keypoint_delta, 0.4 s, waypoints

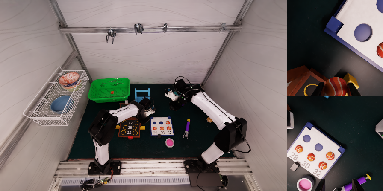R 199 666 462, -19 95 27, 79 -2 62, 37. L -1 807 432, 19 97 14, 58 1 -81, 29. Camera 874, -1 76 65, 100 1 0

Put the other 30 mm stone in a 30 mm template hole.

R531468513501504483506505492 L592492493520488550509487528
